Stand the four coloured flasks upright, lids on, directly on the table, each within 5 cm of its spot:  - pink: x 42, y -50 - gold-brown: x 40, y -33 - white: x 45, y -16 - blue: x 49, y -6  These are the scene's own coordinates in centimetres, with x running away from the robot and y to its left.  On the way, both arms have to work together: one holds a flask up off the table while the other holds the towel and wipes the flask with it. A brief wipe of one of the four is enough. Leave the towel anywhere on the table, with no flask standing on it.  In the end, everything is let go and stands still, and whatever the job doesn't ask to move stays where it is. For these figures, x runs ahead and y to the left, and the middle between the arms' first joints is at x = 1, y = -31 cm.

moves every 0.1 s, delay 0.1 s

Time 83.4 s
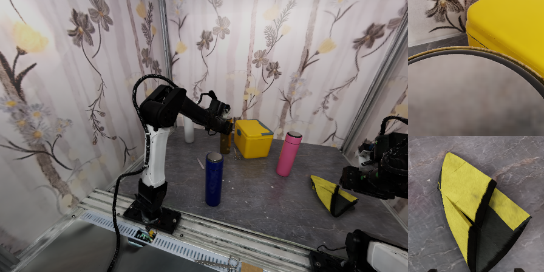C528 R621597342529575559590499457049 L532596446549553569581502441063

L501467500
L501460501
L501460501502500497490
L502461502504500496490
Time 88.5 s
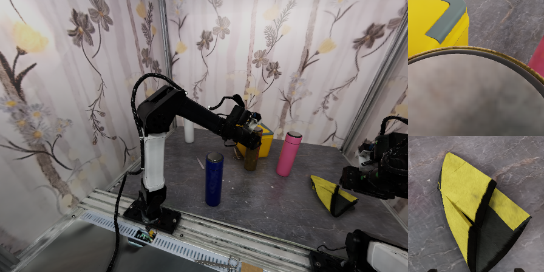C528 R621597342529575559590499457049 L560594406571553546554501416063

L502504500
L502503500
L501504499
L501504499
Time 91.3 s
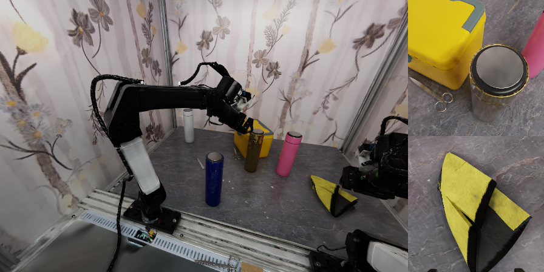C528 R621597342529575559590499457050 L539571400561564547559502420099

L459494524498488502500
L472492516499492500500
L473493517500492499500
L472492520500491499500
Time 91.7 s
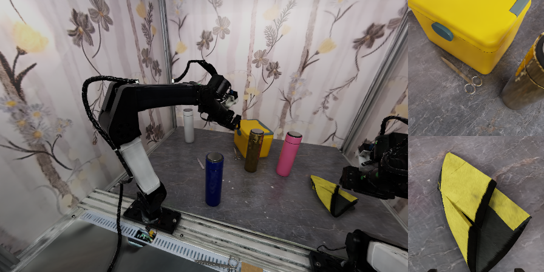C528 R621597342529575559590499457050 L528572408553568552569502427099

L465491527501489498500
L473492519501492498500
L474491518501492498500
L474492520501491498500
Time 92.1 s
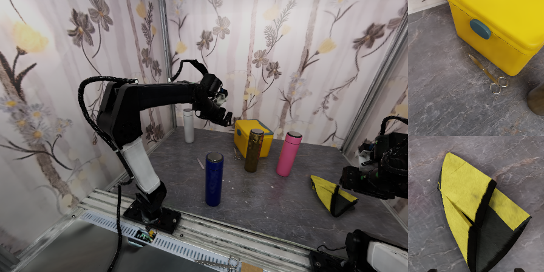C528 R621597342529575559590499457050 L519572416546568557577502436099

L468492525501489498500
L475492520501492499500
L476492521501492499500
L475493524501491499500
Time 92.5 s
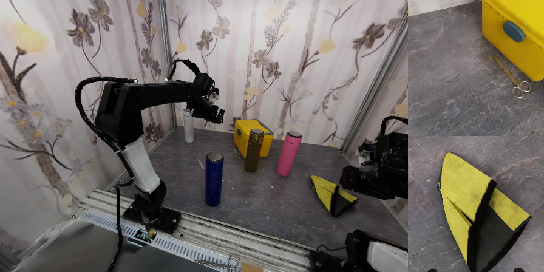C528 R621597342529575559590499457050 L510571423540567562583502445099

L470496529501489499500
L476499523500492499500
L477499523500492499500
L476496527501492499500
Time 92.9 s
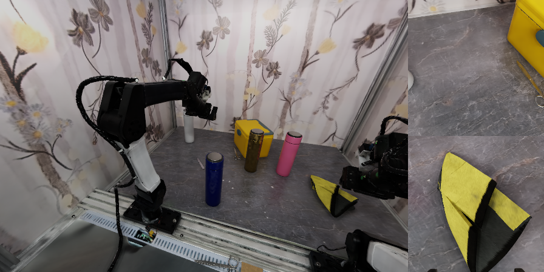C528 R621597342529575559590499457050 L502571429533568566589502454099

L470494533502489499500
L477495526502492499500
L479495525502493499500
L477494528502492499500
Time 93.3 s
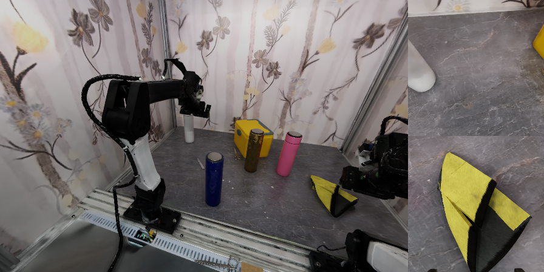C528 R621597342529575559590499457050 L494572437526568568593502463099

L470493535503490499500
L476495527502493499500
L477496525502493499500
L478494525502494499500
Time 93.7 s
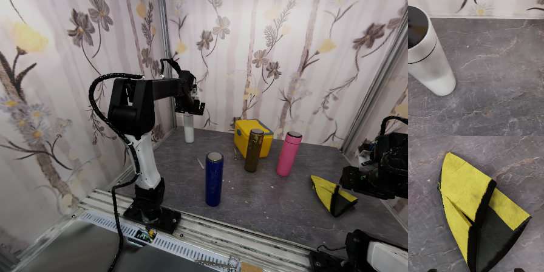C528 R621597342529575559590499457050 L485572445520568570596502471099

L477493527503493499500
L477495525502494499500
L486496516502496499500
L489496515502497499500
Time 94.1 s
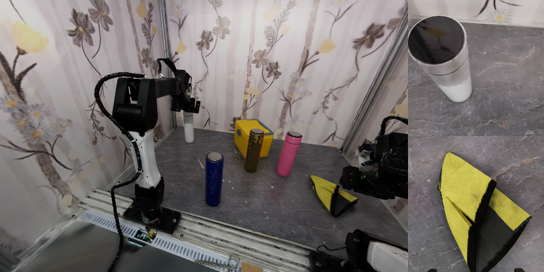C528 R621597342529575559590499457050 L479572451515568572598502478099

L490495514502497499500
L488495515502497499500
L488496514502497499500
L490496512502498499500
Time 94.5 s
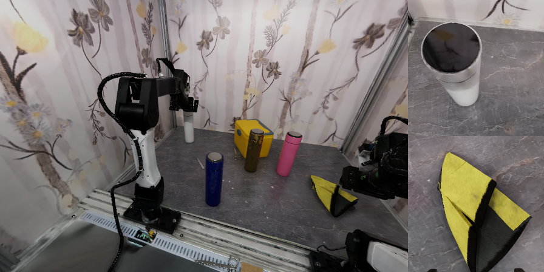C528 R621597342529575559590499457050 L476572454513568572598502481099

L491496512502498499500
L491495513502498499500
L491496513502498499500
L493496510
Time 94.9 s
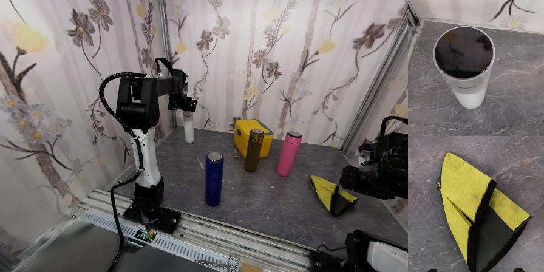C528 R621597342529575559590499457050 L474572456511568573599502483099

L495497507
L497496506
L497496506
L497496506
L497496506
L498496505
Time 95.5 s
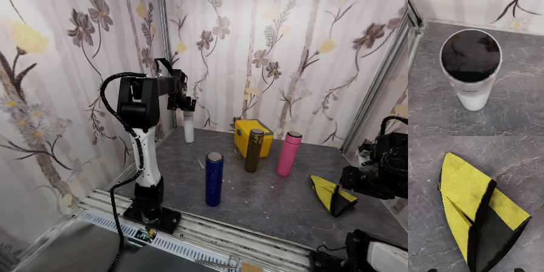C528 R621597342529575559590499457050 L472572457510568573599502484099

L499497504
L501498502
hold
hold
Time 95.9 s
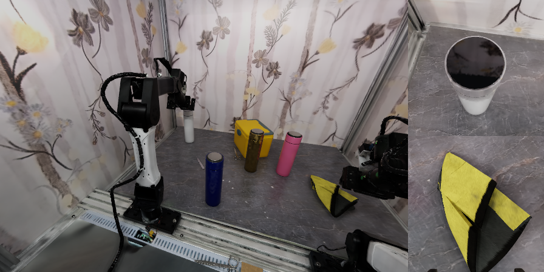C528 R621597342529575559590499457050 L472571458510567574599502485099

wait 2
L501507505501500500500
L502514511503500500500
L503525519505500499500
L504538523505500499500
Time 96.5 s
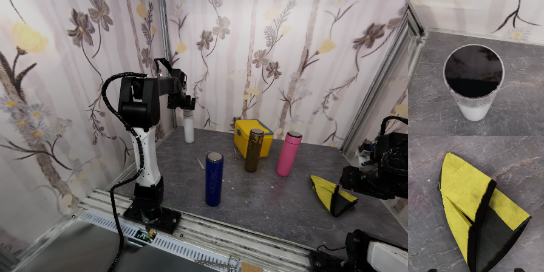C528 R621597342529575559590499457050 L473571461511564576599501484099

L503537520503500500500
L504535522505500500500
L504531524507500499500
L503525521507499499500
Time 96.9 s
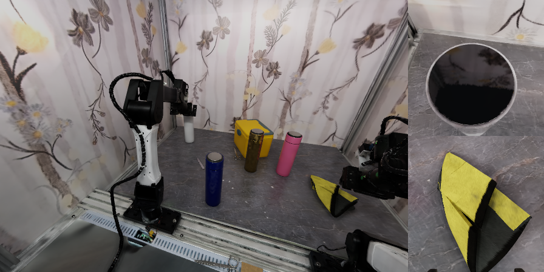C528 R621597342529575559590499457050 L474582467512562578599501484099

L503529521506499500500
L503529520506499500500
L503529519506500500500
L503529517505500500500
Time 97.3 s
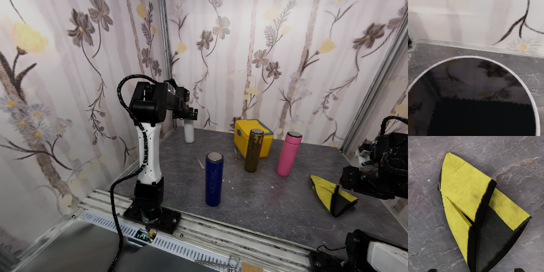C528 R621597342529575559590499457050 L475590475513557581599501484099

L502522512504499500500
L501516507504499500500
L500509502
L500508499
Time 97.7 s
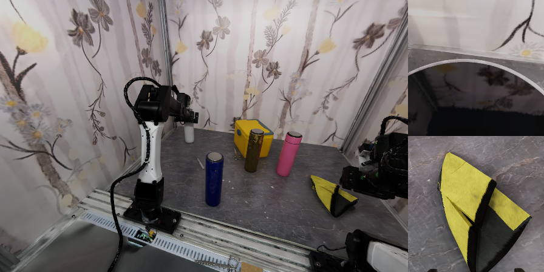C528 R621597342529575559590499457050 L476595479514553584599501483099

L499510497
L499512496
L499514495497499501500
L499515495497499501500
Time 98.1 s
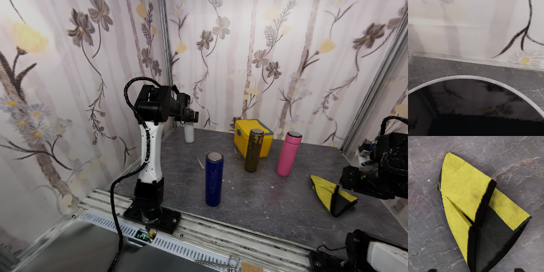C528 R621597342529575559590499457050 L476594480514550585599501483099

L499513495497499501460
L499509497498499501460
L500503499499500501460
L499501500499500500460
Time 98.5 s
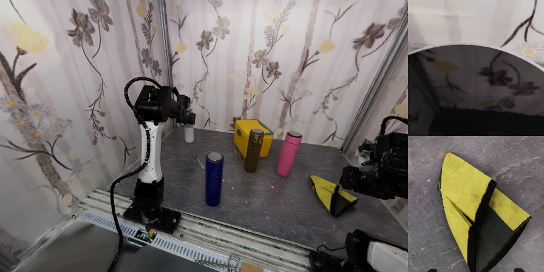C528 R621597342529575559590499457050 L476597479513552584599501484063

L499501500499500500460
L500501500499500500460
L501496500
L500491500
L500482500
L500474500
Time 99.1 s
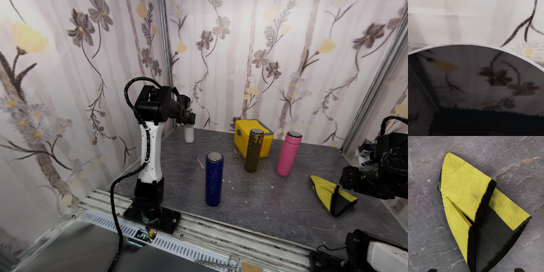C528 R621597342529575559590499457050 L476597479513553584599501484063

L500467500
L500460501
L501461502504500499490
L502462503506500499490
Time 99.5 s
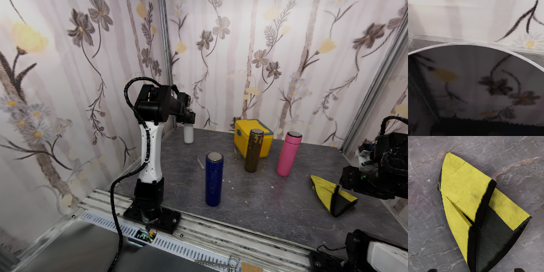C528 R621597342529575559590499457050 L475597478512558580599501484063

L502463504508500499490
L501461505509500498490
L501461505509500498490
L501461505509500498490
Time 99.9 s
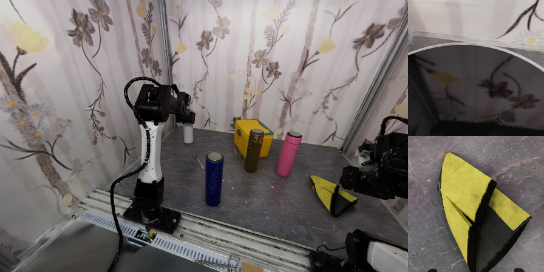C528 R621597342529575559590499457050 L475597478512559580599501485063

L501462505509500498490
L501465504508500498490
L501473503507500499490
L501485502504501499490
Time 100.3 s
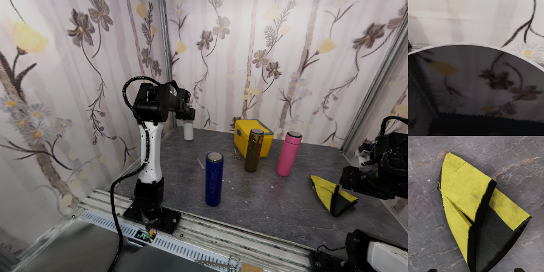C528 R621597342529575559590499457050 L475589479512555583599502485063

hold
L501505501
L502506501
L502506501
L501506501
L500506501
L500506501
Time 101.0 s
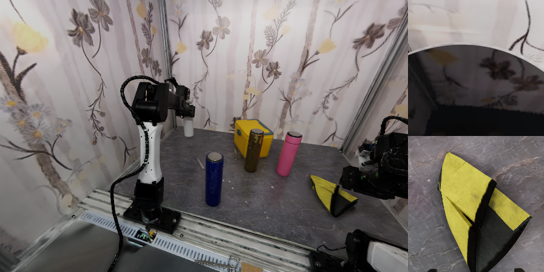C528 R621597342529575559590499457050 L475586479512552584599502485063

L501507500
L501507500
L501507500
L500508500
L509507491498502501490
L517507483498504501490
L525506474498506500490
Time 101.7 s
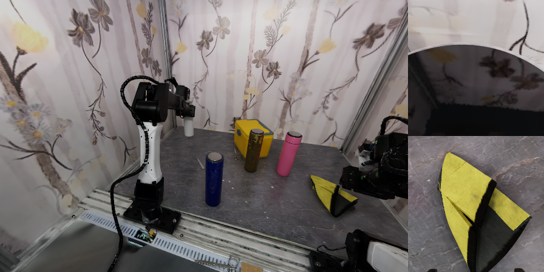C528 R621597342529575559590499457050 L476586479513552584599501484063

L533499466500508500490
L534485466503508500490
L533473467506508499490
L532470469507508498490
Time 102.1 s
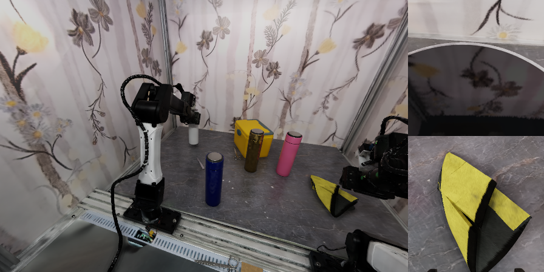C528 R621597342529575559590499457050 L486594469519558579597501476063

L530475468506508499490
L531482466504508499490
L531486465502509499490
L531487466502509499490
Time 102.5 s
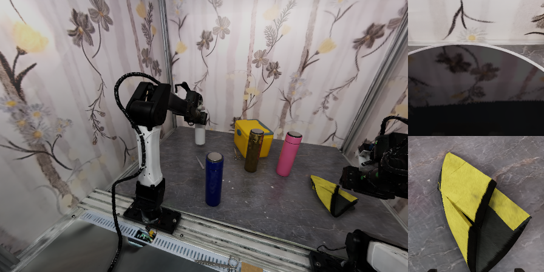C528 R621597342529575559590499457050 L496590460527555579594501467063

L530486466503509499490
L531486465503509499490
L530487464502509499490
L530486465502510499490
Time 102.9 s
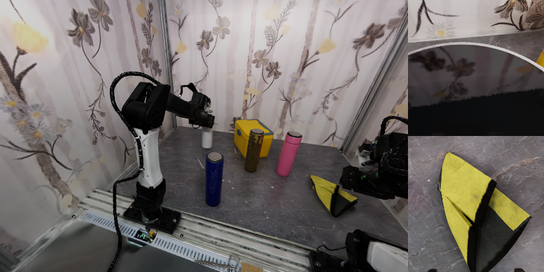C528 R621597342529575559590499457050 L507589450536555576590501457063

L529487465502510499490
L528489465502510499490
L529496464502510500490
L527501467501509499490
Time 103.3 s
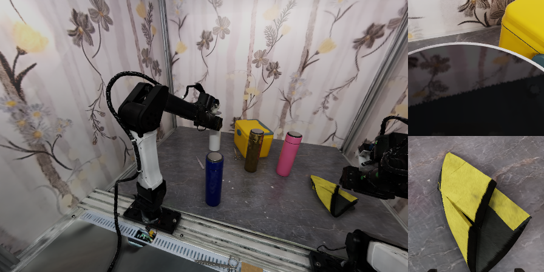C528 R621597342529575559590499457050 L518588440545554571584501447063

L522502471502508499490
L512498482502505499490
L506499489503502499490
L503499494504501498490
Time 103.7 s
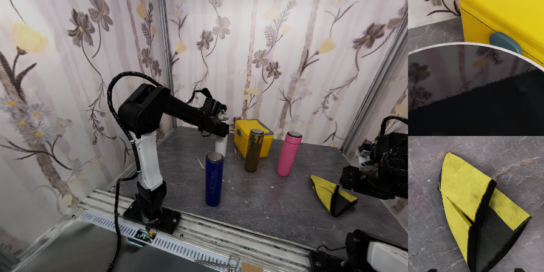C528 R621597342529575559590499457050 L525593432550556566579501439063

L503503494503501498490
L502505494
L502504495
L502501497
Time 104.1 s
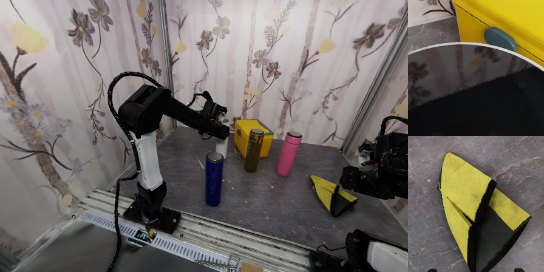C528 R621597342529575559590499457050 L526595431552554566579501438063

L502503497
L501505498
L500509498
L499513497
